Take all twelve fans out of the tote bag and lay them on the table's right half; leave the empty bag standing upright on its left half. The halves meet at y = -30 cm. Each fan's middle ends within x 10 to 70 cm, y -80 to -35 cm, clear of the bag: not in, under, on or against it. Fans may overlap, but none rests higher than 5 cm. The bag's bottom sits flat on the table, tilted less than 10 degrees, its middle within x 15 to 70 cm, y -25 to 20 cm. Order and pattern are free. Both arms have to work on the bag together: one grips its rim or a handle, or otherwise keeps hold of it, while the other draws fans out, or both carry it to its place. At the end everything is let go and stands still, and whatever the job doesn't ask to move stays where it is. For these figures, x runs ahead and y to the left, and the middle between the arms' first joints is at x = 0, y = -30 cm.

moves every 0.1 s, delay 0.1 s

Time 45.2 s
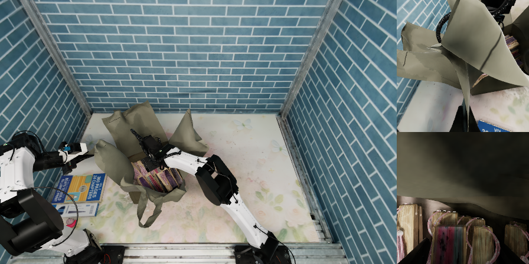C551 R448717385469584544581500558073 L405663359571550550531542414004

R497492495
R497492495
R497492496
R497493497
R495492500
R492487507504500505500
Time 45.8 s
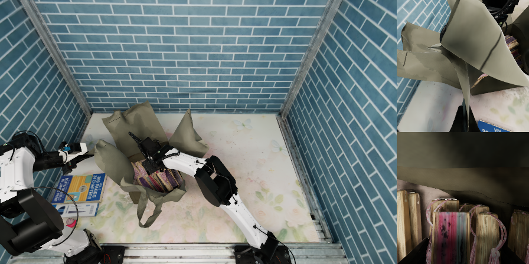C551 R450718382474587542581496559073 L405663359571550550531542414004

R492487507503499505500
R492487507503499505500
R491487507503499505500
R492488507503500505500
R494490506503500504500
R497493503502500503500
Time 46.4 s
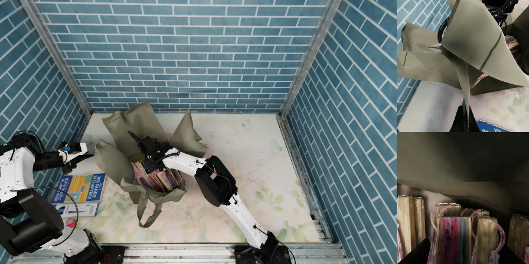C551 R449717383472586543581497559073 L405663359571550550531542414004

R499495502
R501497500
R502498500
R502498499
R503499499
